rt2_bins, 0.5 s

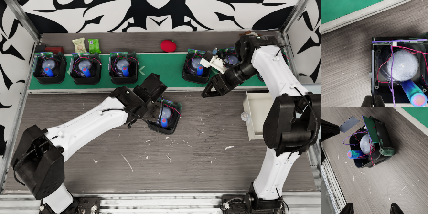R 357 -167 154, -16 69 -71, 56 -53 -64, 37. L 321 37 106, 36 -10 -93, -34 -94 -3, 1. Camera -17 -20 881, 41 2 -91, -1 -100 -2

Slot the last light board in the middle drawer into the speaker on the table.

0 128 128 128 128 128 128 147 127 136 124 128 128 129 255
